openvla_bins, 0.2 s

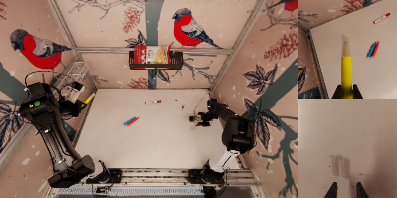R 362 185 911, -30 53 80, -8 -85 53, 27. L -341 30 624, 20 -5 98, 92 36 -17, 14. Camera 874, 1 -64 -77

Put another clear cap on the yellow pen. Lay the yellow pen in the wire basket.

128 128 128 129 129 128 75 109 120 117 134 113 119 0
